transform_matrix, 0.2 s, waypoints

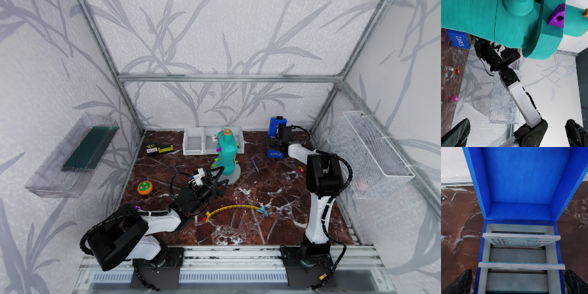R 568 -283 81, 71 -8 -70, -9 -100 3, 88. L 263 36 230, 68 -73 10, 9 22 97, 88. Camera -120 57 887, 63 -1 -77, 0 -100 1
right matrix: 0.696 -0.089 0.712 0.568 -0.041 -0.996 -0.084 -0.283 0.717 0.030 -0.697 0.081; gripper: 0.088
left matrix: 0.732 0.089 0.676 0.263 0.647 0.220 -0.730 0.036 -0.214 0.971 0.104 0.230; gripper: 0.088

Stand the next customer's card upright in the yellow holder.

right matrix: 0.657 -0.105 0.746 0.545 -0.062 -0.994 -0.085 -0.283 0.751 0.010 -0.660 0.122
left matrix: 0.732 0.089 0.676 0.262 0.647 0.221 -0.730 0.036 -0.214 0.971 0.104 0.230
